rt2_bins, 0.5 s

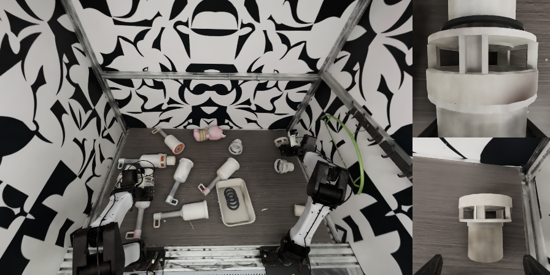R 528 -473 84, 74 -1 -67, 6 -99 8, 80. L 275 335 43, 40 -2 -91, -1 -100 1, 71. Camera -91 66 900, 65 -5 -76, -3 -100 4

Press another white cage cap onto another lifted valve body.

0 128 128 128 128 128 128 22 128 128 128 128 128 127 16
